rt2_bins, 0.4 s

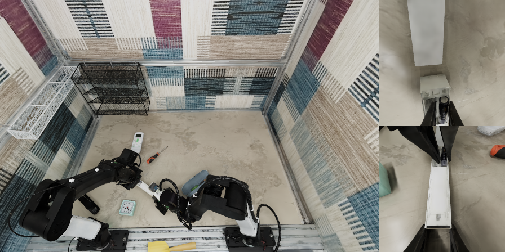R 177 101 13, 48 69 -54, 82 -57 0, 28. L 252 201 27, 21 -14 -97, 80 -54 25, 16. Camera -114 -61 890, 64 0 -77, -2 -100 -1

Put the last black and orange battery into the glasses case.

0 127 128 128 128 128 128 226 125 129 128 112 107 128 215
